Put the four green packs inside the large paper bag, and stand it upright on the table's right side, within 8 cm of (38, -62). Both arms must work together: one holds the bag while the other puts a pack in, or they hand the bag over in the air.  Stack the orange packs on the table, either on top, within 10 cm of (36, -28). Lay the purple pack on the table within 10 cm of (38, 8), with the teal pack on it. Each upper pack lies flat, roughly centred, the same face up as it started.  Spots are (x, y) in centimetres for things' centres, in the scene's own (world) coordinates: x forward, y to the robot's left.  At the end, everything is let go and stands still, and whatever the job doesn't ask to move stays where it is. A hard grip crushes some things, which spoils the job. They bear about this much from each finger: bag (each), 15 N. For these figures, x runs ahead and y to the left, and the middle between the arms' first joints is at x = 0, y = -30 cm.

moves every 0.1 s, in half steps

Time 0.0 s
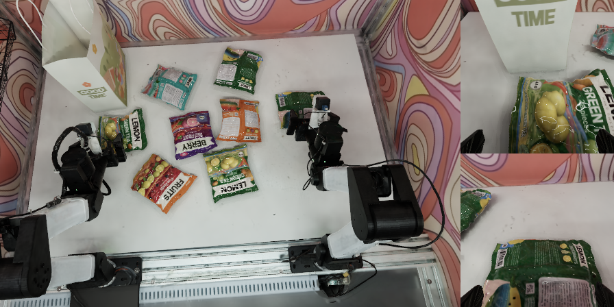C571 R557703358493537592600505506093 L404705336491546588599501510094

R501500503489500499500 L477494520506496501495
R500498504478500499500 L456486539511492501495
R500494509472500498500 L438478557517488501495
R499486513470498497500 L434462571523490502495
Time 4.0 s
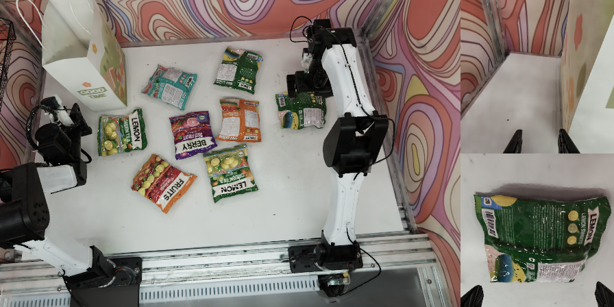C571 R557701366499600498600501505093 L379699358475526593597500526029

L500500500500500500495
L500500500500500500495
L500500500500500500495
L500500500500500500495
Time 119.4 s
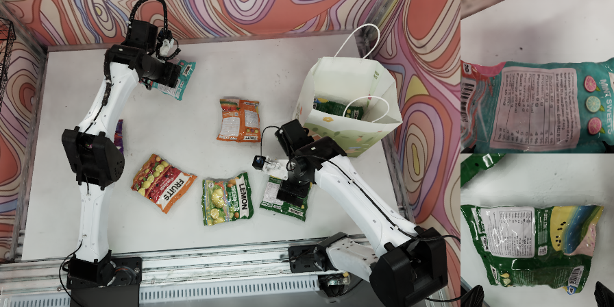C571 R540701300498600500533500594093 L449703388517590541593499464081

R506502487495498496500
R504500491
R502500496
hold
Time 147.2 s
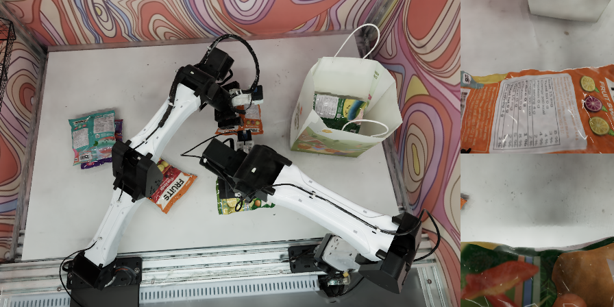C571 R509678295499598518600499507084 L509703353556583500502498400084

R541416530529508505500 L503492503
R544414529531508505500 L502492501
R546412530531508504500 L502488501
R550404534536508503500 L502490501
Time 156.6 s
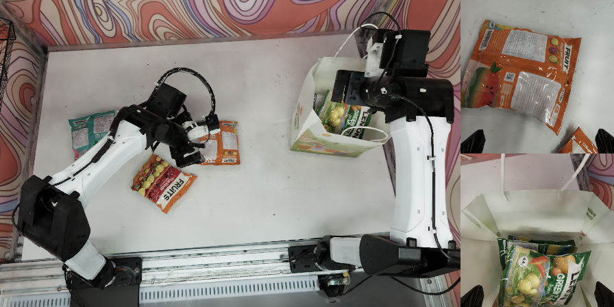C571 R572648345505582557599502488093 L476697326543590508528495404093

R498402490529496494500 L444512469494464528500
R498398490529496494500 L442514469493464530500
R498402490529496494500 L441514470491464529500
R497400483529496494500 L439512470491464529500
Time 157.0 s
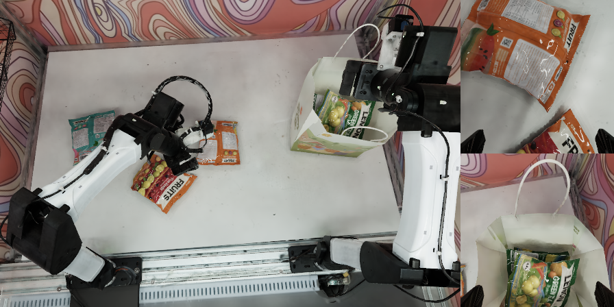C571 R572634344506574568599502489093 L469698321533594510542495409093

R496400476527496495500 L438512467489464528500
R495404473525496494500 L439514465489464528500
R495404467523498493500 L437512464487464527500
R494410460520498494500 L438512462487464529500
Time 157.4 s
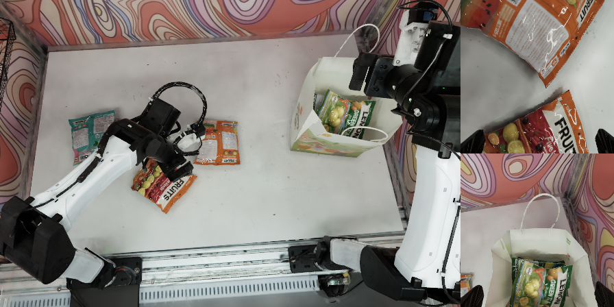C571 R572620340506564576599503489093 L463698316524597509556494417093

R494414460519498493500 L438512462487466527500
R496442471513498495500 L434512461485464528500
R495472482507498494500 L435510459485466528500
R497492492 L438510462486466526500
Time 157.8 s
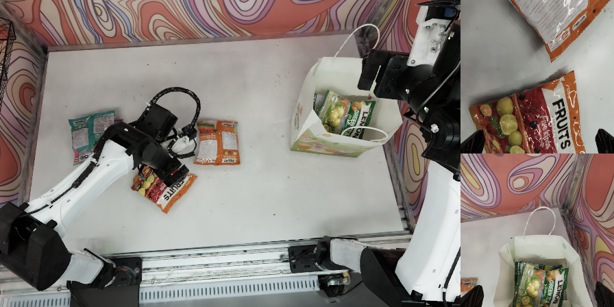C571 R572611336507559580599503490093 L457699311515599506568494427093

R496496498 L449508472490476522500
R496494498 L452508475490478522500
R498494499 L455506479493482521500
R498494499 L455508479493482521500
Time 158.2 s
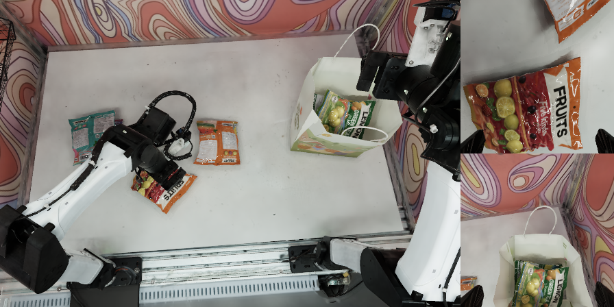C571 R571612336507559580600502490093 L454699308510599503575494434093

R500494500 L455506479493482519500
R500494500 L456506480493484519500
R500494500 L457504482493484519500
R500494500 L457506482493484519500
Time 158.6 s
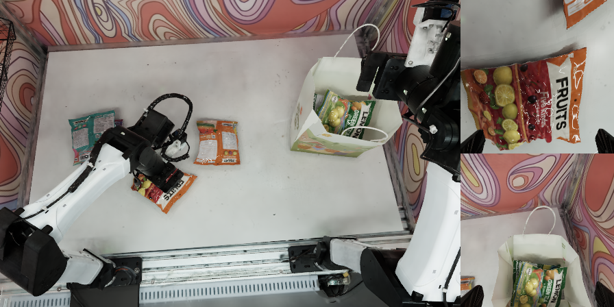C571 R571611336507559580600500490093 L452700306508600501579494438093

R500494500 L460506486494488517500
R499496502 L464504488495490515500
R499496502 L469504490496494514500
L473504492498496514500
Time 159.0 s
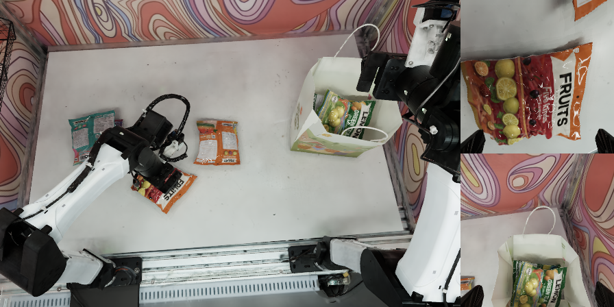C571 R571611336507559580600500490093 L450700305506600499581495441093

R499496502 L472504494498496514500
L472504494498496514500
L477502494497496512500
L485502495498498508500
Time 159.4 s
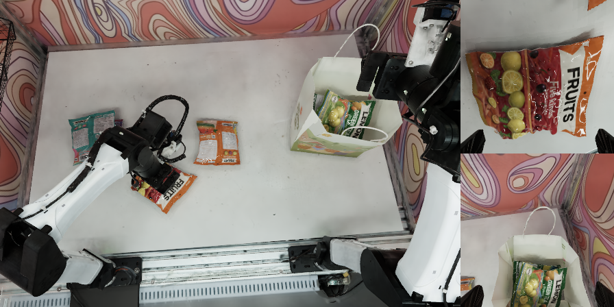C571 R571611336507559580600500491093 L448700304502600499582498442093

L490502498
hold
hold
hold
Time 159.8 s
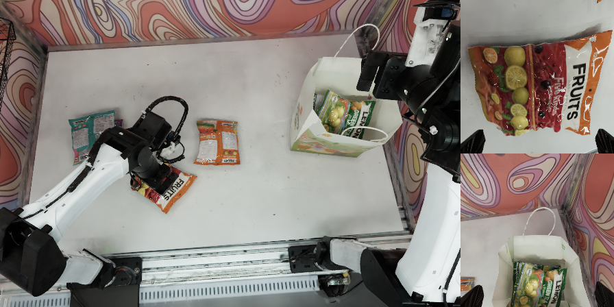C571 R571611336507559581600500491093 L447700304500600498582499443093

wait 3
L502522501
L500544500
L501560503
L505564509
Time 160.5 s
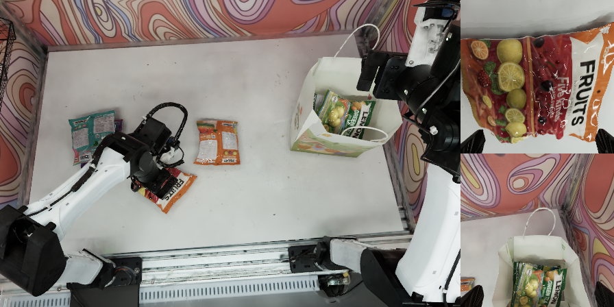C571 R571611336507558581600500491093 L445706302499600497582499443093

L510562516
L512564517
L510558516
L510552516
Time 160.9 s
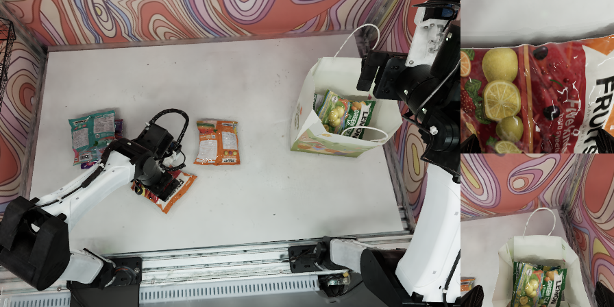C571 R571611336507558581600500491093 L445714302499600498582499443093

L508538515
L509530513
L507522510
L506518507
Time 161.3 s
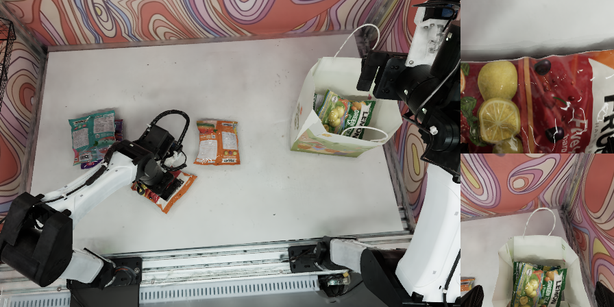C571 R571611336507558581600500491093 L446716303500600500582499443093

L505516504
L503516503
L504516502
L504516502497500501496
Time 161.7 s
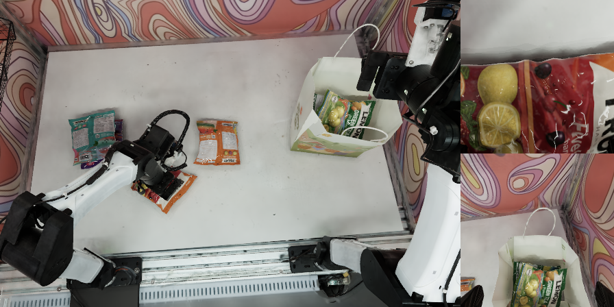C571 R571611336507558581600500491093 L446717303500600499582499443093

L502512501
L502504501500500500495
hold
hold
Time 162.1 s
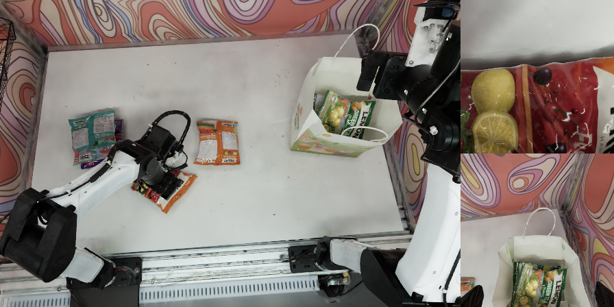C571 R571611336507558581600500491093 L446718304500600499582499443088

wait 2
L502496501
L502496501500500500495
L500496500500500500495
L500496500500500500495
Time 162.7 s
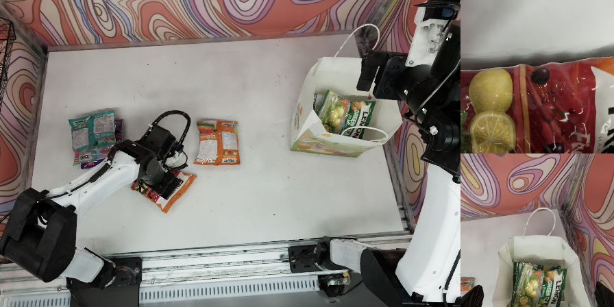C571 R571611336507558581600500491093 L446718304500600499582499443085

L500494500
L500494500500500500495
L500494500
L500494500500500500495
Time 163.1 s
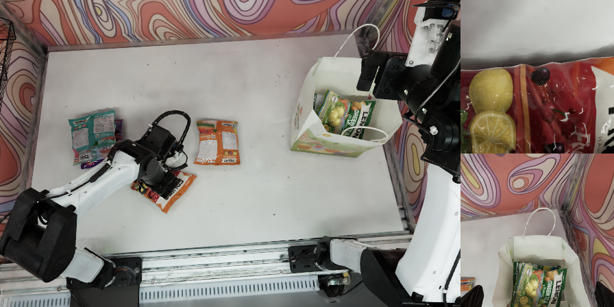C571 R571611336507558581600500491093 L446718304500600499582499443080

L500494500
L500494500
L500494500
L501494503
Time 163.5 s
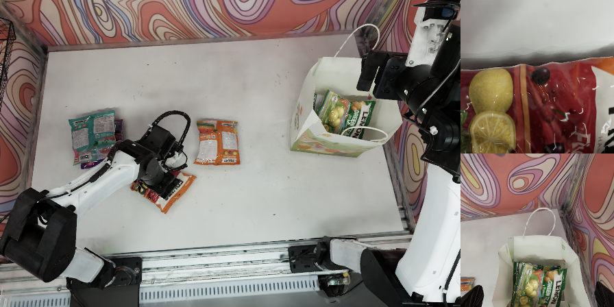C571 R571611336507558581600500491093 L446718303500600498582499443079

L503494503
L504494506
L504496506503500499495
L502498505501500498495
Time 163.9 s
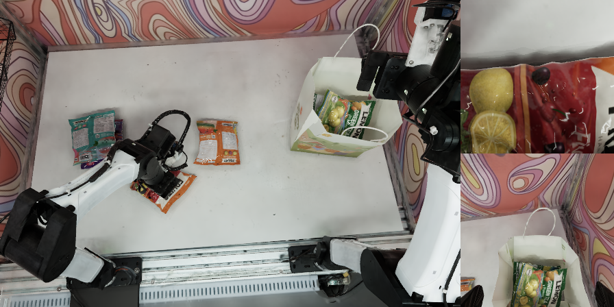C571 R571611336507558581600500491093 L446717303500600498582499443078

hold
L501498503501500498508
hold
L500462500
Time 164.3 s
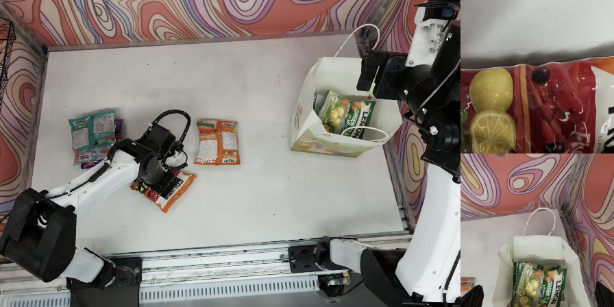C571 R571611336507558581600500491093 L446717304500600498582499443077

L500426500
L502390501502502501500
L501378498500504500500
L512404499494520504500
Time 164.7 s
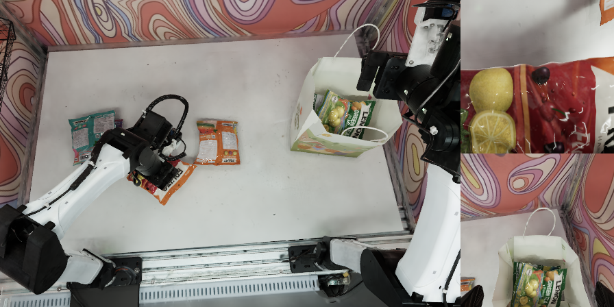C571 R571611336507558581600500491093 L448700308503600504582500442077

L520436500490534507500
L532472506488548508500
L541502512487554509500
L543516518487558509500
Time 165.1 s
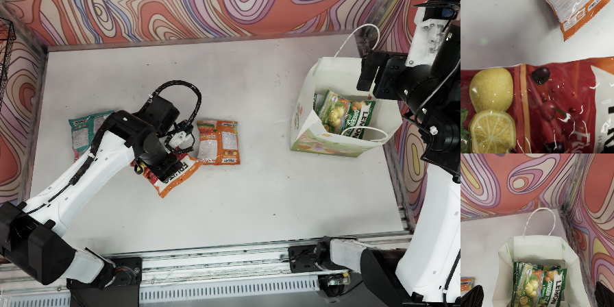C571 R571611336507558581600500491093 L453692311502600503571500429077

L546514524490560507500
L548508529493560506500
L550508530496560505500
L550510530496560505500
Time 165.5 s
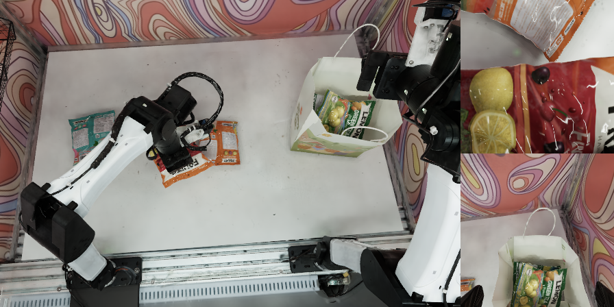C571 R571611336507558581600500491093 L463691318502600502546501411077

L549514527496562505500
L548514529497562505500
L548514529497562505500
L548514529499562506500
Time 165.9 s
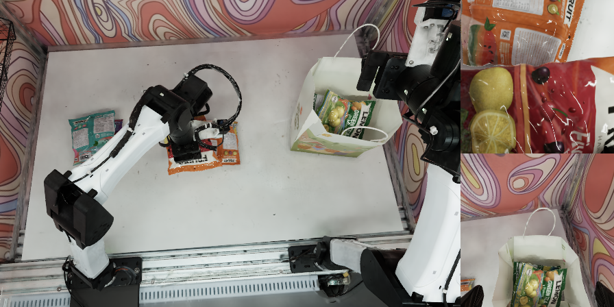C571 R571611336507558581600500491093 L471690325503600503518503402077

L548514529500560504500
L548516529500560504500
L548518529502560505500
L550520530502562505500
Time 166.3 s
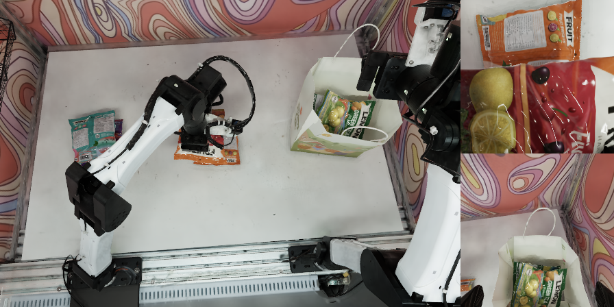C571 R571611336507558581600500491093 L480689331505600507491507401077

L549520527502562505500
L549532527497560505500
L546546524494558508500
L529548509491542509500
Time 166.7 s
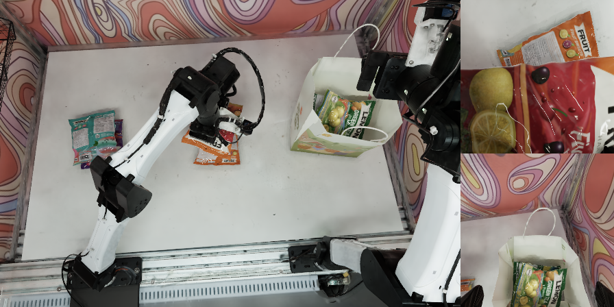C571 R571611336507558581600500491093 L488689339507599510465512407077

L512562492486528511500
L499562482483516512500
L502562486484510510500
L503566488484506510500
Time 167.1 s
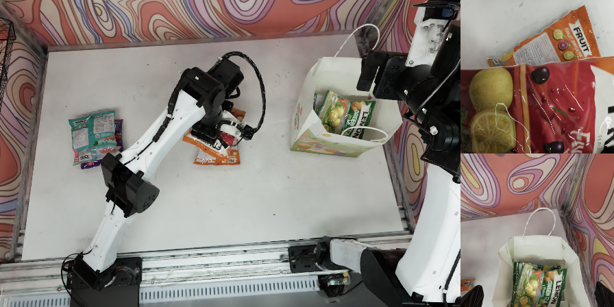C571 R571611336507558581600500491093 L488694338503600506457507410077

L504564491485506508500
L506548492489504506500
L506540492491504505500
L506538492491504505500
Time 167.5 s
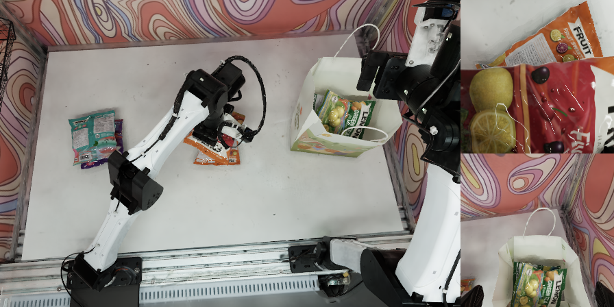C571 R571611336507558581600500491093 L488698338501600503456503410077

L504542491491504505500
L504548491489502506500
L504548491489502506500
L505546489489502504500
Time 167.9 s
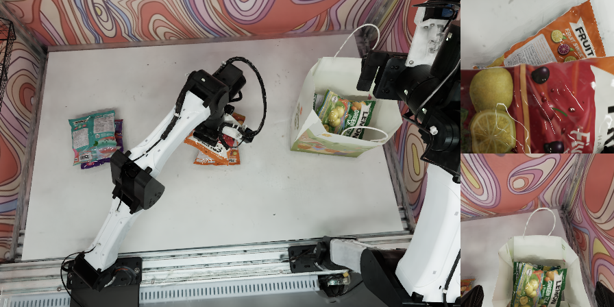C571 R571611336507558581600500491093 L489700338500600502456502410077

L503538488491502505500
L503530488492502503500
L504526491493502501500
L504526491495502502500
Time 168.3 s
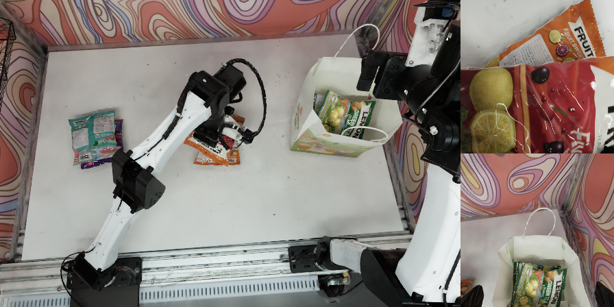C571 R571611336507558581600500491093 L488702338499600501456500410077

L506526492495502502500
L505518494
L505510498
L503506499
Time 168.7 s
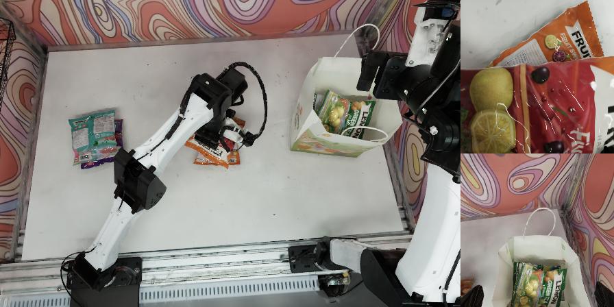C571 R571611336507558581600500491093 L489704337499600500455499411077

L503506499
L501506498
L498504499
hold
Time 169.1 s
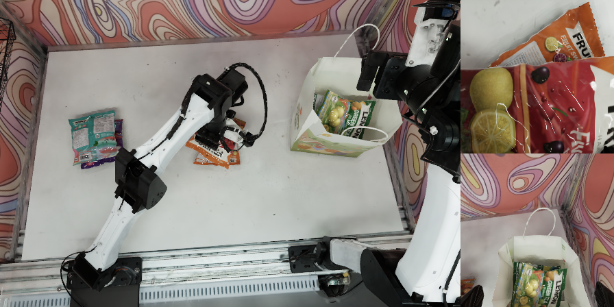C571 R571611336507558581600500491093 L489705337498600499455498411077

hold
hold
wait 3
L500498500500500500517
L500498500500500500517
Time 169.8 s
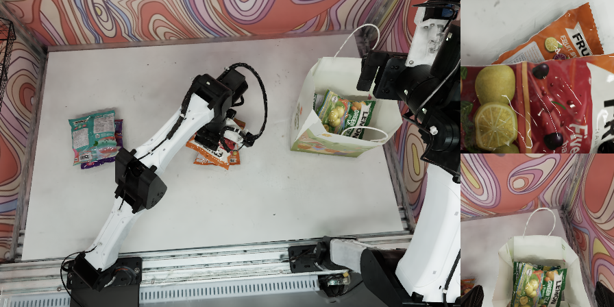C571 R571611336507558581600500491093 L489705337499600499455498411088

L500498500500500500510
hold
hold
hold
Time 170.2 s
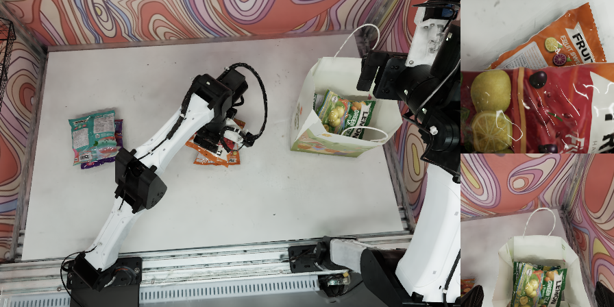C571 R571611336507558581600500491093 L489705337499600499455498411093

hold
hold
L498470499504500495500
L500440500510500492500
